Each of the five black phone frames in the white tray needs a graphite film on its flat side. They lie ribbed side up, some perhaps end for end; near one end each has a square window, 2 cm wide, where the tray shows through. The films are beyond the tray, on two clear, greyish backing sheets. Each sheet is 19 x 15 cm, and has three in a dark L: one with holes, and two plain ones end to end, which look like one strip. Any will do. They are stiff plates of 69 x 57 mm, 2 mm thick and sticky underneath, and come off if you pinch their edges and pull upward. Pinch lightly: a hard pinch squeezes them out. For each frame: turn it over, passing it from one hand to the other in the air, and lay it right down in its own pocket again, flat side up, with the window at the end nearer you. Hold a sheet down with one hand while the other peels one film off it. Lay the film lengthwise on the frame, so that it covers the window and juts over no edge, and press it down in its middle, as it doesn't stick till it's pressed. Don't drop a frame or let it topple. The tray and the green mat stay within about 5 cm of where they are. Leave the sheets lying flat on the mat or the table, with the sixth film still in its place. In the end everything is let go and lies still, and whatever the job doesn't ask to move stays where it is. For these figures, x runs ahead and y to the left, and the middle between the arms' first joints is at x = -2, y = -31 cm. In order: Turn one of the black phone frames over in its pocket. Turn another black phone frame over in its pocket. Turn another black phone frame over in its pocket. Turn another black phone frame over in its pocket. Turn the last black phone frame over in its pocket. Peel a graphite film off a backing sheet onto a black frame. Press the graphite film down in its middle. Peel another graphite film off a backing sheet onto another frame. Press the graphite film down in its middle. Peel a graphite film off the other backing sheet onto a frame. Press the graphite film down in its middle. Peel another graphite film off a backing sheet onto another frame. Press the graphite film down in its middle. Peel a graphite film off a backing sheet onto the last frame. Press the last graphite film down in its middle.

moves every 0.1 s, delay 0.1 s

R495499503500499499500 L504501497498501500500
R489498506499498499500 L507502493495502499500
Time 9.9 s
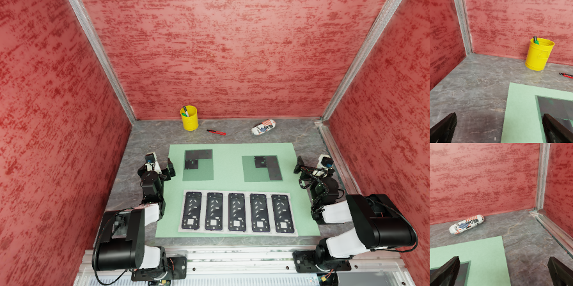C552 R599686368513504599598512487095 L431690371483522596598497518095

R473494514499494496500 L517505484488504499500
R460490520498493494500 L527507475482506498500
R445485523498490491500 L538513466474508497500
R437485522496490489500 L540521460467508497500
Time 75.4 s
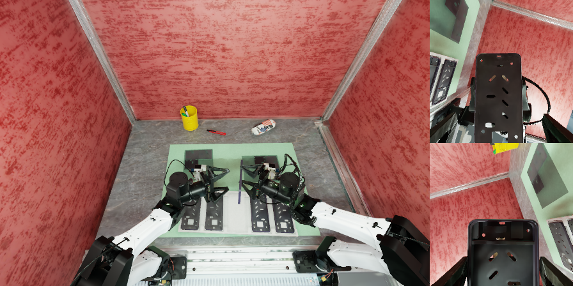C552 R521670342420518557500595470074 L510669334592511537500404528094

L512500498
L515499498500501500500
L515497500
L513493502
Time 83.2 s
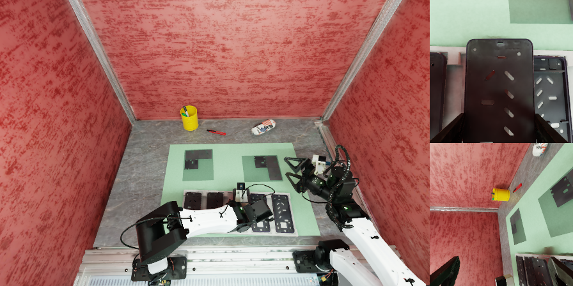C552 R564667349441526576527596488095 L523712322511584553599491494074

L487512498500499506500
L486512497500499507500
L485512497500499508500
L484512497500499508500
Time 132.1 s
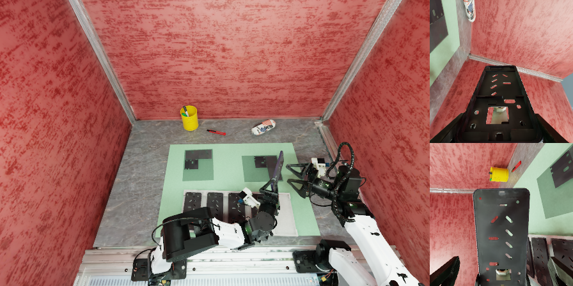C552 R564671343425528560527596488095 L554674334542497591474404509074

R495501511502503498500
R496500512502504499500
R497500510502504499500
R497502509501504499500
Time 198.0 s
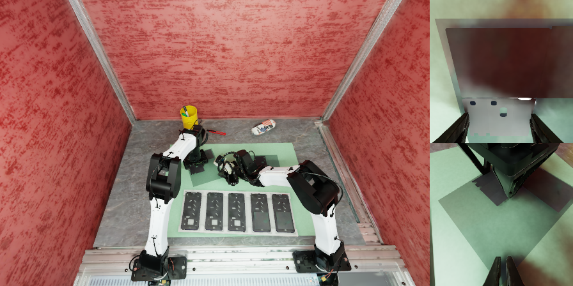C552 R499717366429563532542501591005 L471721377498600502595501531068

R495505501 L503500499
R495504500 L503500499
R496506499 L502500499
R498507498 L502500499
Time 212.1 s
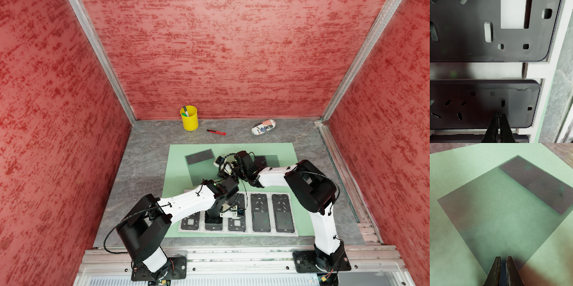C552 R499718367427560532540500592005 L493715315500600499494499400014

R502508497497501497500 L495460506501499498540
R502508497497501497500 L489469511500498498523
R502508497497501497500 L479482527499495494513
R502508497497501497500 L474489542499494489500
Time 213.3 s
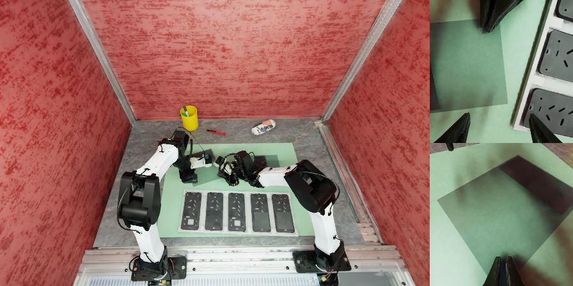C552 R499718367427560532540500592005 L472706361534594504521497402066

R502508497497501497500 L531499585512495477500
R502508497497501497500 L529498585512493477500
R502508497497501497500 L524501573509493480500
R502508497497501497500 L519503559508494482500
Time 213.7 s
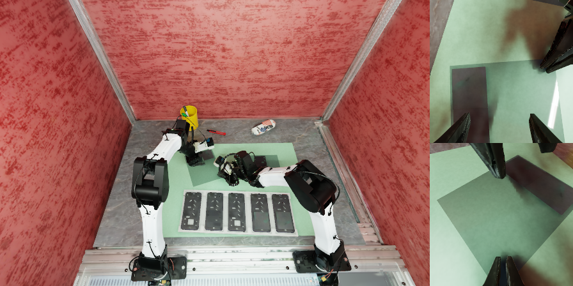C552 R498718367427560532540500592005 L480709386551585515525503403066

R502508497497501497500 L514508537505496487500
R502508497497501497500 L510513523504498490500
R502508497497501497500 L507514514503499493500
R502508497497501497500 L505515511503499495500
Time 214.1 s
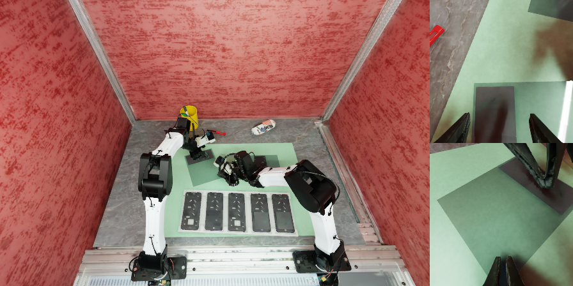C552 R498718367427560532540500592005 L484713397558579521529504404066

R502508497497501497500 L503513507501499496500
R502508497497501497500 L503511506501500496500
R502508497497501497500 L502507505501500496500
R502508497497501497500 L502505504500500496500
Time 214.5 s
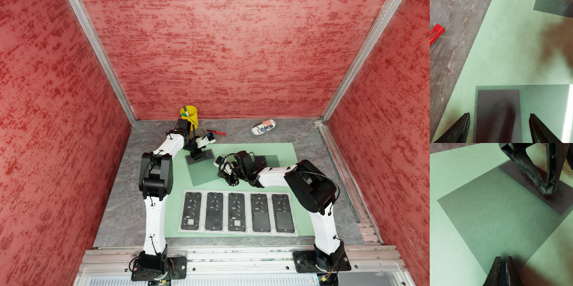C552 R498718367427560532540500592005 L485715398559578522530505405066

R502508497497501497500 L502504503500500497500
R502508497497501497500 L502504503500500497500
R502508497497501497500 L502504503500500497500
R502508497497501497500 L501504503
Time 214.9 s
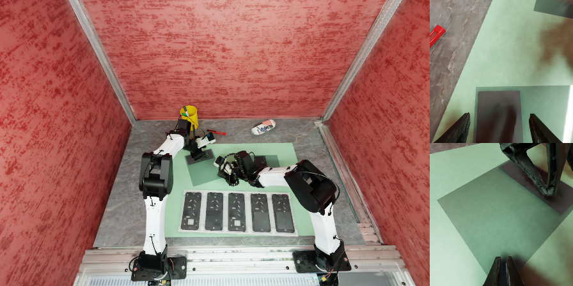C552 R498718367427560532540500592005 L485716398559577522529505405066

R502508497497501497500 L500502502
R502508497497501497500 L501500502
R502508497497501497500 L501498502
R502508497497501497500 L501498501
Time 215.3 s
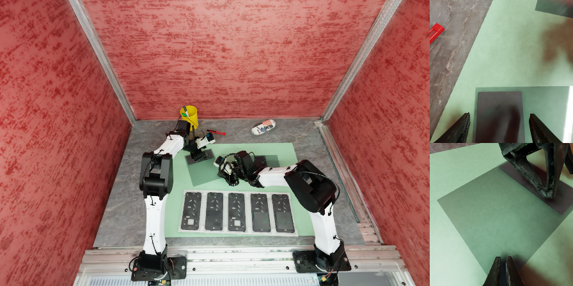C552 R498718367427560532540500592005 L485717399561576522530504405066

R502508497497501497500
R502508497497501497500
R502508497497501497500
R502508497497501497500
R502508497497501497500
R502508497497501497500
R502508497497501497500
R502508497497501497500
R502508497497501497500 L499500501
R502508497497501497500 L498502501500499500500
R502508497497501497500 L497506500
R502508497497501497500 L496509500
R502508497497501497500 L496510499
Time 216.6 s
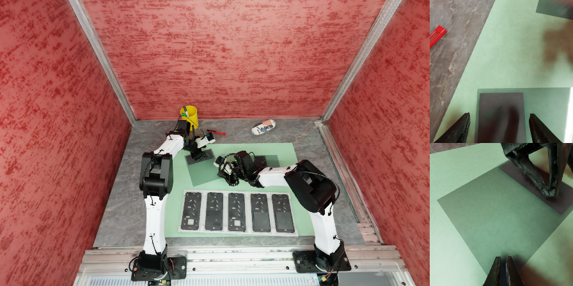C552 R498718367427560532540500592005 L485717399561576523530505405066

R502508497497501497500 L496513497498498501500
R502508497497501497500 L496516495496499501500
R502508497497501497500 L496517494496499501500
R502508497497501497500 L496517494496499501500
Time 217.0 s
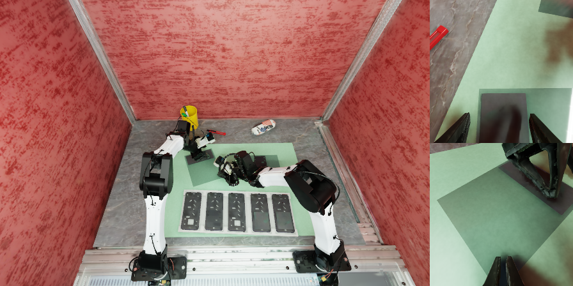C552 R498718367427560532540500592005 L485718400561576523530505405066

R502508497497501497500 L497514495496499501500
R502508497497501497500 L496512495497499501500
R502508497497501497500 L497511496497499501500
R502508497497501497500 L497509496
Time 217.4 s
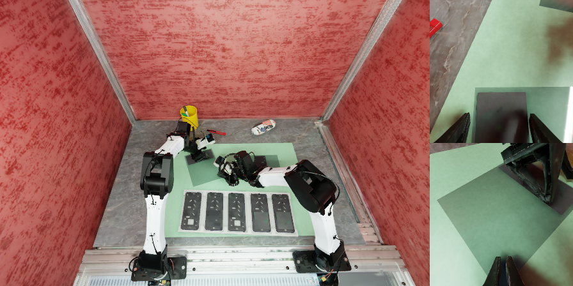C552 R498718367427560532540500592005 L485720399561576522530504405066

R502508497497501497500 L497508496
R502508497497501497500 L497508496
R502508497497501497500 L497508496
R502508497497501497500 L497507496498499501495
R502508497497501497500 L497506497498499501495
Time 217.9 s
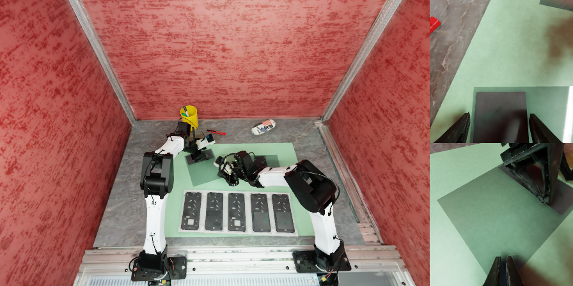C552 R498718367427560532540500592005 L485721399561576522531503405065

R502508497497501497500 L497504499499499501494
R502508497497501497500 L497503500500500501494
R502508497497501497500 L497503500500500501494
R502508497497501497500 L498503500500500501494
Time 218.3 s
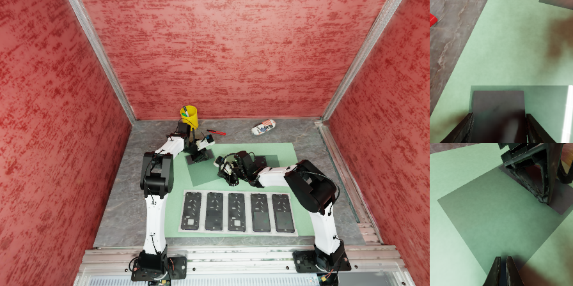C552 R498718367427560532540500592005 L485721398561576521531502405057

R502508497497501497500 L498502499500500501495
R502508497497501497500 L498502499
R502508497497501497500 L498503499
R502508497497501497500 L498503499500500501507
R502508497497501497500 L498503499
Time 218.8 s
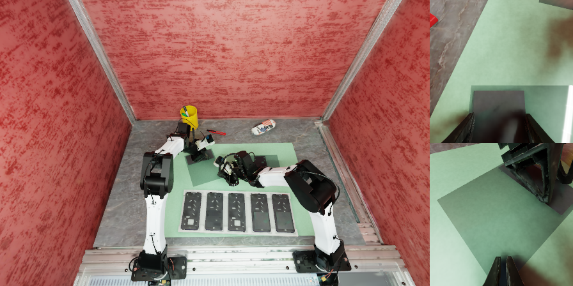C552 R498718367427560532540500592005 L485721398561576521531502405056

R502508497497501497500 L498502499
R502508497497501497500 L498502499
R502508497497501497500 L498502499
R502508497497501497500 L498502499
R502508497497501497500 L498502500
R502508497497501497500 L498502499
R502508497497501497500 L498501500
R502508497497501497500 L498500499
R502508497497501497500 L498496499
R502508497497501497500 L498492499
R502508497497501497500 L498487499
R502508497497501497500 L499482500
R502508497497501497500 L499475500
R502508497497501497500 L499469500
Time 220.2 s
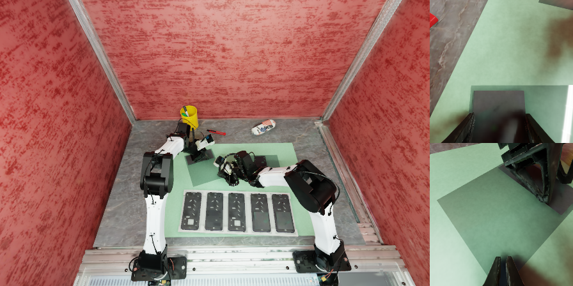C552 R498718367427560531540500592005 L484721398561576521531501405056

R502508497497501497500 L500457501
R502508497497501497500 L501446502
R502506498497501497500 L502441502503500498500
R501504499497501497500 L503440502504500498500
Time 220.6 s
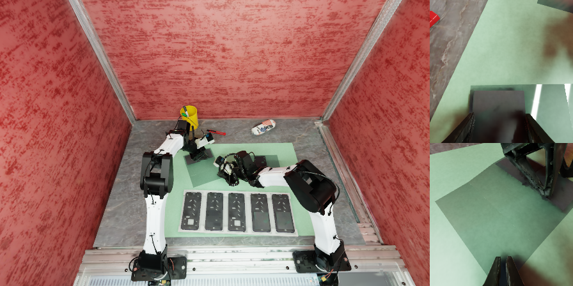C552 R498718367426560531539500592005 L483718398559579519532499405056

R500498499498501497500 L504446501504501497500
R499492500498501497500 L506451501505501497500
R500481500 L506457501505501496500
R500470500 L506461501505501496500
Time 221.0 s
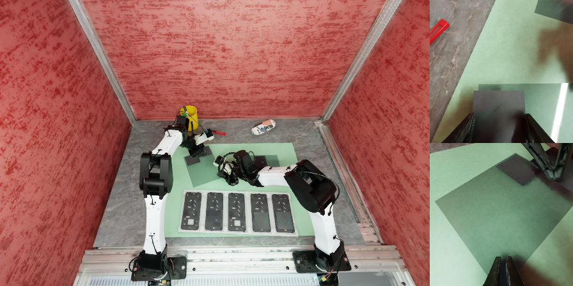C552 R498718367427562530539501592005 L482712398558580518532498405056

R500456500 L507461502506501496500
R500443500 L507461504507501496500
R501435503504502503500 L508461504508501496500
R502430507507503505500 L508461504508501496500
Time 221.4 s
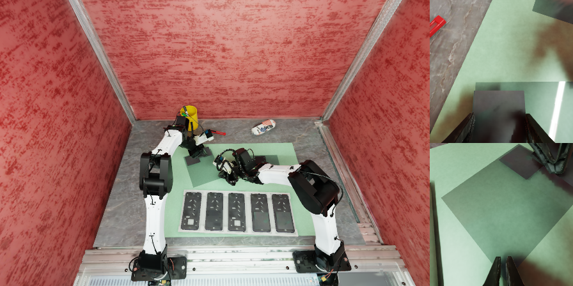C552 R499716365431567526540505592005 L482712397557580517533497406056

R517436507508508506500 L511464496507498496500
R532441507509512506500 L514475487505495496500
R554444504510518507500 L518491472501489496500
R570443506511524508500 L523504463499485497500
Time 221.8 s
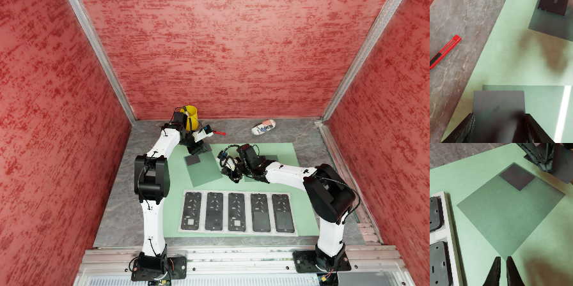C552 R505705363432566531544504590005 L483702395558577524536502407056

R577439508514527509500 L527508459500480498500
R576435510516528510500 L526503463502477498500
R576435510517528510500 L524499467504475498500
R578438509516528509500 L522497471505473497500
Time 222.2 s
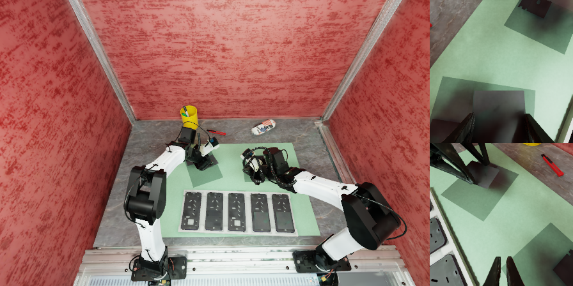C552 R530695361440563550564500577005 L491704376555579529549498413056

R579442507515528509500 L521499470505472497500
R581446503514528508500 L520502468503471497500
R582450499512528507500 L520502467503471497500
R582453496511527506500 L518502467503470497500
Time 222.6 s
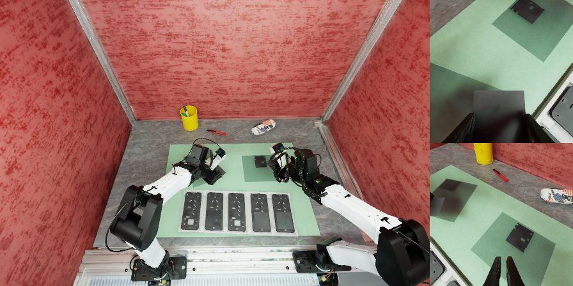C552 R558680362456551574585498552005 L500703358547578543569499427056

R582455495511526506500 L516502466503469497500
R581458493510526506500 L515503465502469497500
R578460491510524506500 L513504464502468498500
R573459489510522506500 L511505463502467498500
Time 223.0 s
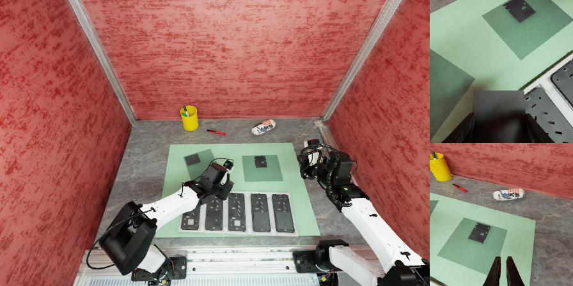C552 R583671362477544587596498527005 L507703344540576551581498441056

R559461490510517505500 L509507461501467499500
R545460492510513504500 L505509459501466499500
R524461496511507502500 L503509459501466500500
R511463498511503501500 L504508461502466500500
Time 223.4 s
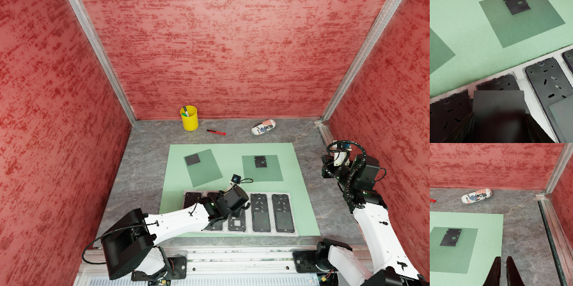C552 R605667359496542590600502504005 L516703326528576559593494463056

R503467499510501500500 L503510468502468501500
R501468499510500499500 L498514473502471502500
R501468499510500499500 L491521485503477504500
R501469499510500499500 L488525493504483504500
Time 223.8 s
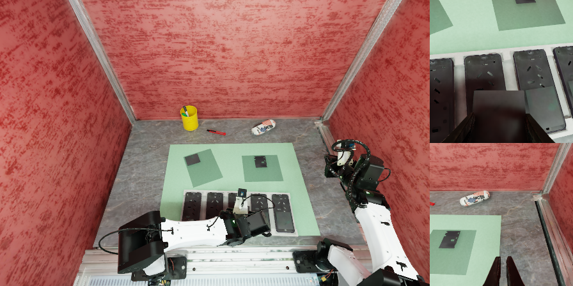C552 R605667359495542591600503504005 L522704314516577562598491485056

R501469499510501499500 L488529500504488505500
R501469499510501498500 L489529503504492504500
R501472499509501498500 L491526502504496505500
R501480500507501499500 L492522502504497505500
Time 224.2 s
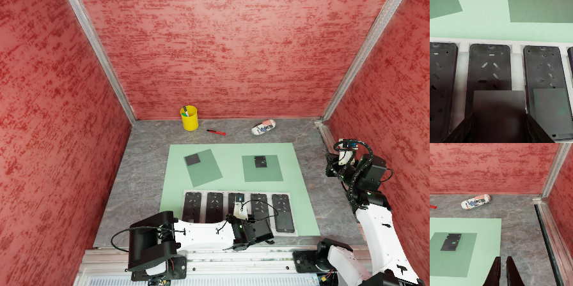C552 R605663359495539592600503504005 L520709313511577563599491493056

R502490501503501500500 L494515502504498504500
R501497502 L494513502504499505500
R501499501 L492512502504499505500
L492512502504499506500
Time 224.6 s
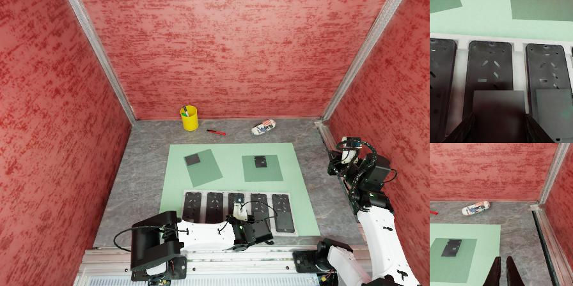C552 R605659359496535594600502503005 L521711313511577563599490494056

L491512502504499506500
L493510501503499505500
L495506501502499503500
L498502501
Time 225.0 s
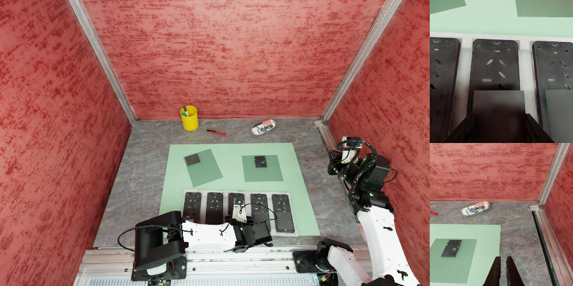C552 R605659359496535594600502503005 L519714314507576565600495495056

hold
hold
hold
hold
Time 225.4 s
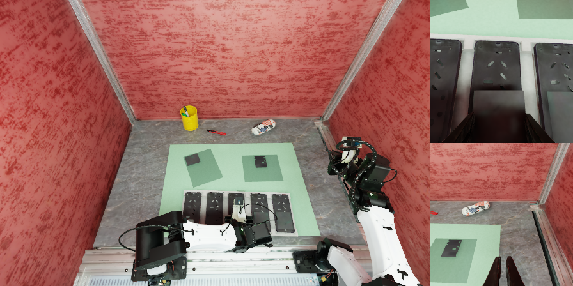C552 R605659359496535594600502503005 L519714314507575566600495495056

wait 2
L500502500
L501503501499501501500
L500506501499501502500
L500508501499501503500
L500506501
L500506501499501503500
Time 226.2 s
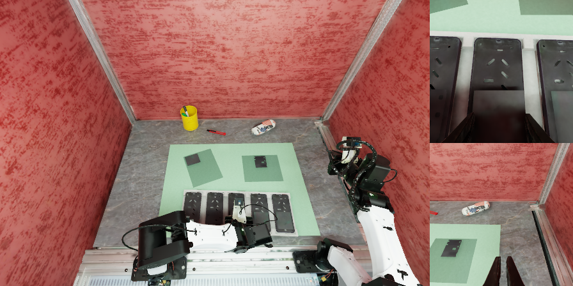C552 R605659359496535594600502503005 L518716314505575566600497495056

L500506501
L499506501499501503500
L500504501
L500503501
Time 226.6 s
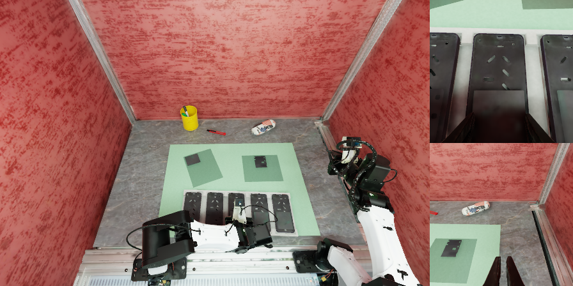C552 R605659359496535594600502503005 L518718314504576565600499495056

hold
hold
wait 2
L500500501499500501514
L501500500499500501508
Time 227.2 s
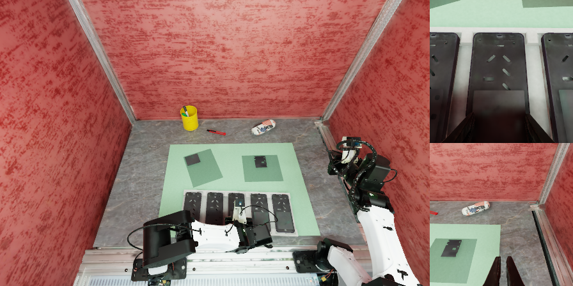C552 R605659359496535594600502503005 L518718314503576565600500495058

hold
hold
hold
hold
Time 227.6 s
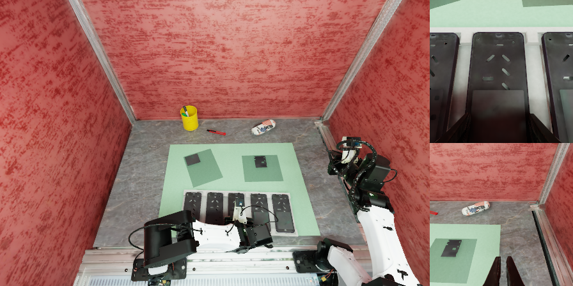C552 R605659359496535594600502503005 L518718314503576565600501494065

hold
L501494501500500497500
L503489501501500495500
L504483502501500494500
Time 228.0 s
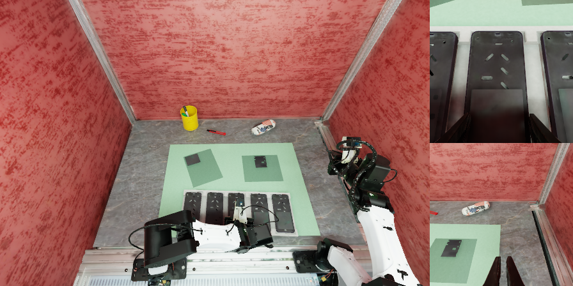C552 R605659359496535594600502503005 L518718314503576565600501494065

L505478502502500492500
L504479502502500492500
L503484502502500494500
L501490501501500497494
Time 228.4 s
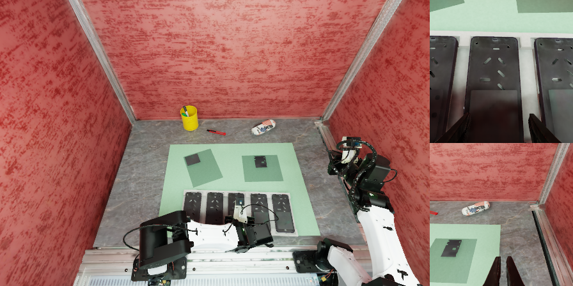C552 R605659359496535594600502503005 L519715314506576565600497494065

L500494500501499498494
L500495499501499499488
L500495498501499499488
L500495499501499498488
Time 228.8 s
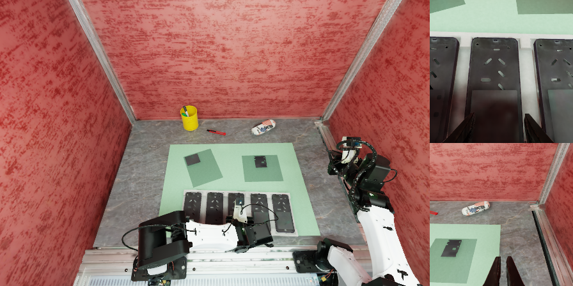C552 R605659359496535594600502503005 L519715314506576565600497494049

L500495500501499498488
L500497500501499499488
L500499500501499499488
L499503500500500501488
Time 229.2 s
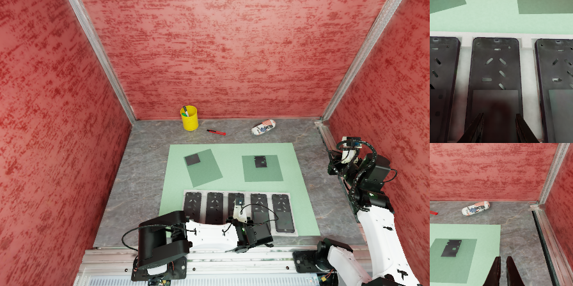C552 R605659359496535594600502503005 L519715314506576565600497495032

L498507500500500502488
L497510499500500503488
L497511499500500503488
L496512498498499503490
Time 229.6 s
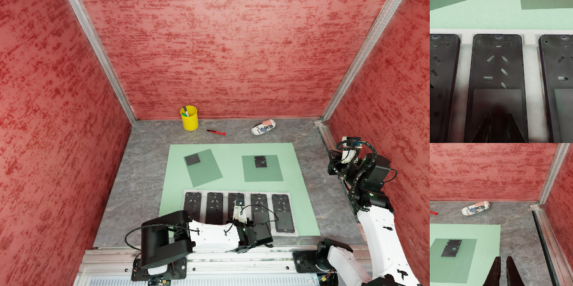C552 R605659359496535594600502503005 L518717314503576564600500495016

L496513497497499502494
L497511497
L495513495497500502500
L494516494496500502500
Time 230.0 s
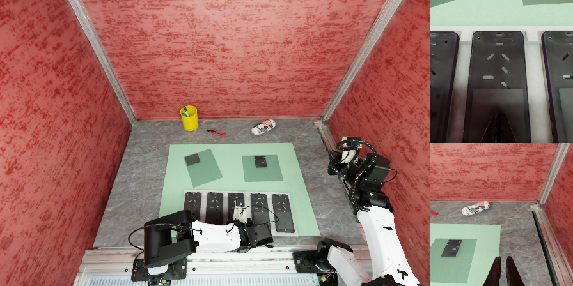C552 R605659359496535594600502503005 L518718314502576565600501495006

L494519494495500503500
L493521493494500503500
L492522493494500503500
L491523492493500504500
L491525491492500504500
L490525491492500504500
L490525491492500504500
L490525490492500504500
L490525490492500504500
L490525490492500504500
L490525490492500504500
L490525490492500504500
L490525490492500504500
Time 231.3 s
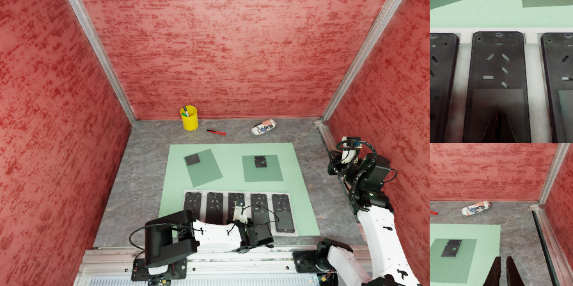C552 R605659359496535594600502503005 L518718314502576565600501495006

L490525490492500504500
L490525490491500504500
L492518492494500503500
L494512493496500502500
L496502495498500501500
L498492497500500500500
L498481497
L498471498
R493502501500498499500 L499460498500500498540
R487505502499497499500 L499453499500500497540
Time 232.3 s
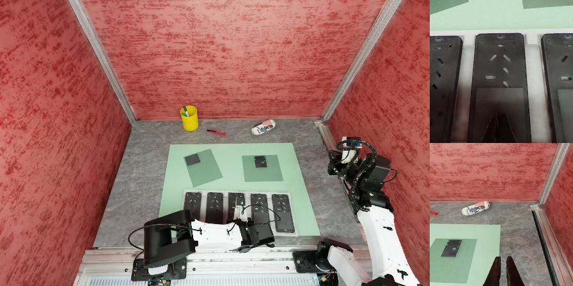C552 R605659359496535594600502503005 L518715314501576564600503495015

R468512505498494499500 L494460504499499498540
R453519507497491499500 L488470509498498499533
R438526509496489498500 L477484523496497500524
R433529510495489498500 L469491536494495500507
